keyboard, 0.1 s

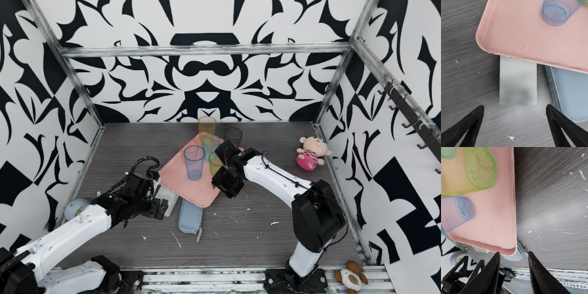R -4 767 407, -35 93 8, 78 34 -53, 38. L -249 794 367, 15 88 46, 95 0 -31, 90. Camera 883, 0 78 62, 100 0 0

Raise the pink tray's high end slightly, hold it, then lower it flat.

R> a3 f7 s2 x1 L> d3 f5 w3
